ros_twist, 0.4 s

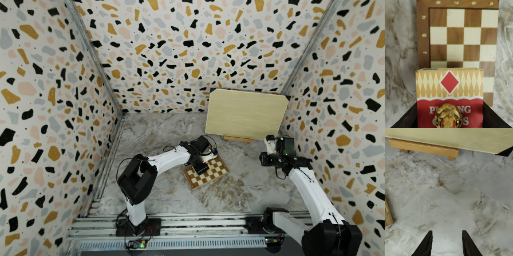R 281 -320 158, 57 0 -82, 0 -100 0, 37. L 272 -1 78, 13 -33 -93, -90 -44 3, 66. Camera -117 75 888, 63 -3 -77, -2 -100 2

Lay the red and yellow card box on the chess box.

right_twist: {linear: {x: 0.000, y: 0.000, z: 0.000}, angular: {x: 0.00, y: 0.00, z: 0.00}}
right_gripper: {position: 0.037}
left_twist: {linear: {x: -0.010, y: -0.019, z: -0.046}, angular: {x: 0.00, y: 0.00, z: -0.03}}
left_gripper: {position: 0.054}
